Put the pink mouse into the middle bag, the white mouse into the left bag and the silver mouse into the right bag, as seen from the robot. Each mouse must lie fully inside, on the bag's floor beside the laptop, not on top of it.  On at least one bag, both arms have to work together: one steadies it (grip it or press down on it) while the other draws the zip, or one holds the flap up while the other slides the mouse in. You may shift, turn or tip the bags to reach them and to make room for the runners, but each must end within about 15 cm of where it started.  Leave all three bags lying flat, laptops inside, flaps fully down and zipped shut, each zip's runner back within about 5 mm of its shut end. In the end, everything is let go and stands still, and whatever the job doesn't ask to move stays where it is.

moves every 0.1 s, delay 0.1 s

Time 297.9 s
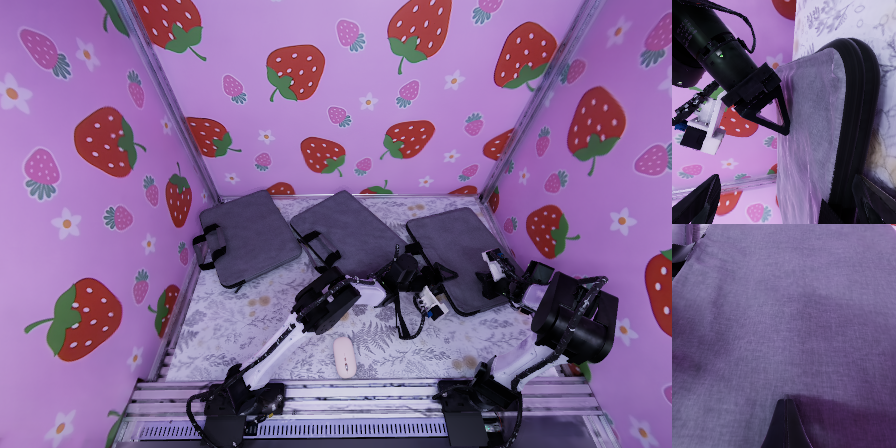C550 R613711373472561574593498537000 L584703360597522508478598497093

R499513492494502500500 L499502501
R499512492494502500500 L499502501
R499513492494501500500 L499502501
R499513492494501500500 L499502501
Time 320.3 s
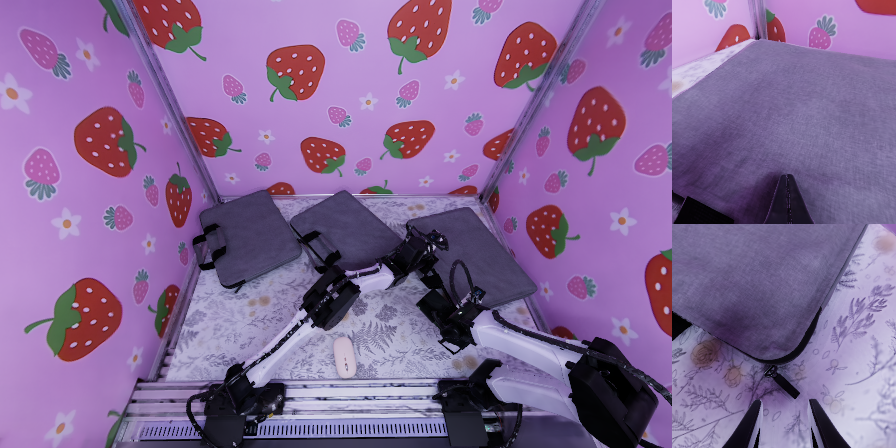C550 R586711335544579543573497431033 L582708394575537555559501419000

R498511511503502500500 L499512499
R502515507504501500500 L499512499
R504517505503501500500 L499512499
R505515502 L498512499
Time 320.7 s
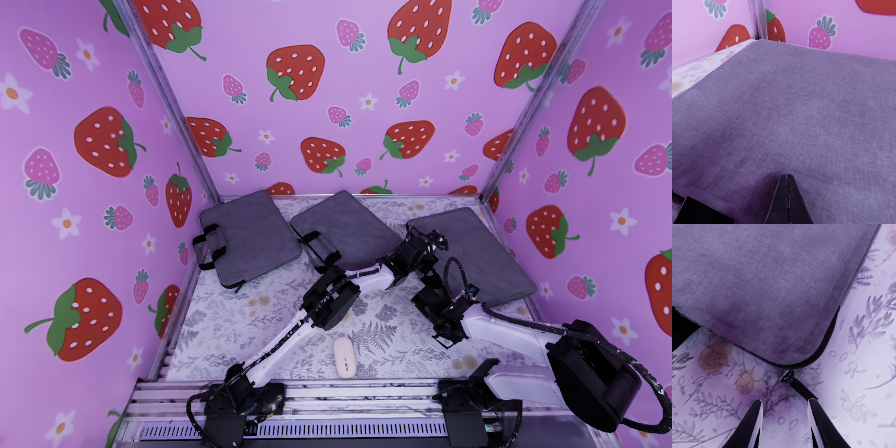C550 R584714338544579543571499430033 L582708394575537555559501419000

R505512502 L498512499
R504510501 L499512499
R505510500 L499512499
R505509499 L498512499
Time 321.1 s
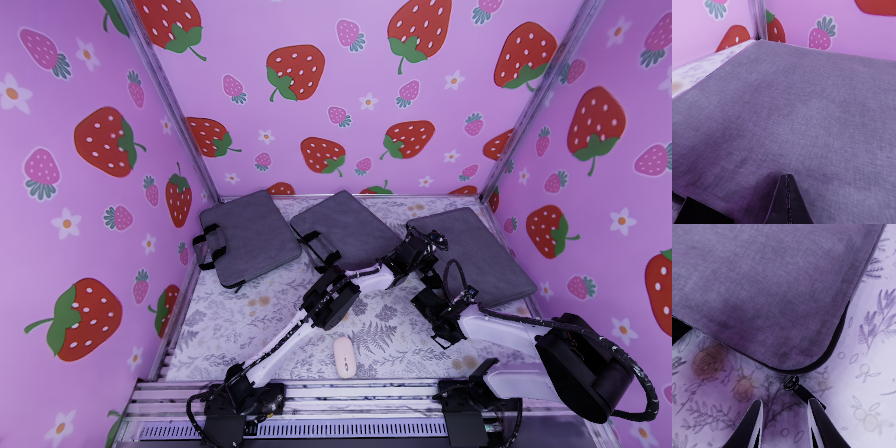C550 R584717339544579544571500429033 L582708394575537555559501419000

R507507500 L498512499
R509506501 L499512499
R511505502499499497500 L498512499
R511504502499498497500 L498512499
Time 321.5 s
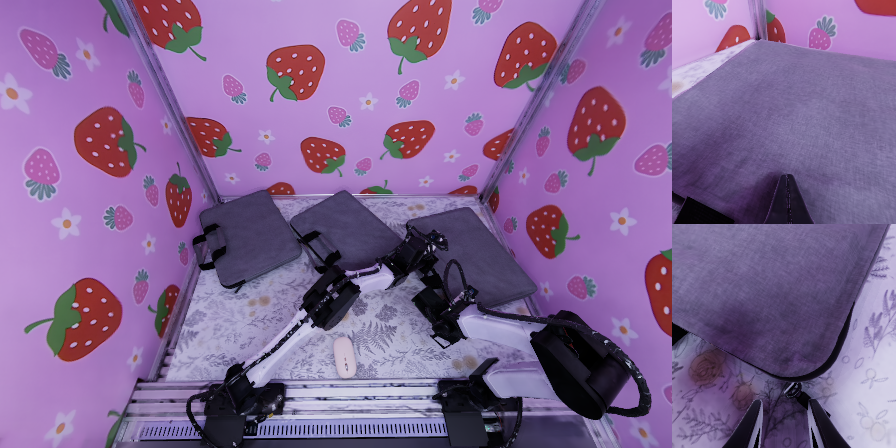C550 R586718341544578544570501429033 L582708394575537555559501419000

R509504501499498497500 L498512499
R506504499498498498500 L499512499
R504504498499498498500 L498512499
R504504497 L499512499
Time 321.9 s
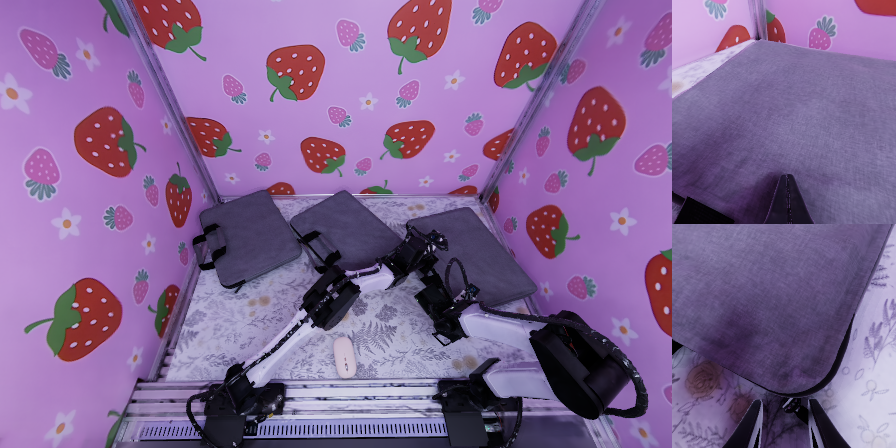C550 R587718342544578544570500429033 L582708394575537555559501419000

R504504497 L498512499
R504504496 L499512499
R504504497 L499512499
R502502498 L498512499
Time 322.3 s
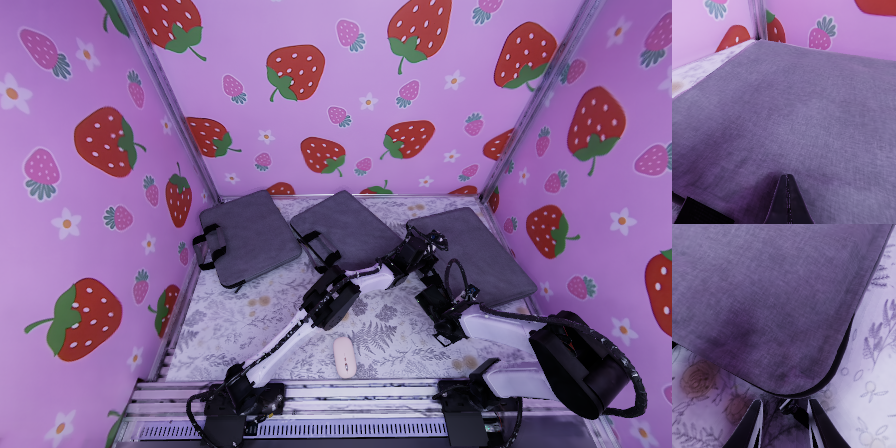C550 R587719341545578544571499430033 L582708394575537555559501419000

L498512499
L498512499
L498512499
L498512499
L498512499
L499512499
R501499500500500500494 L499512499
R501499500500500500494 L498512499
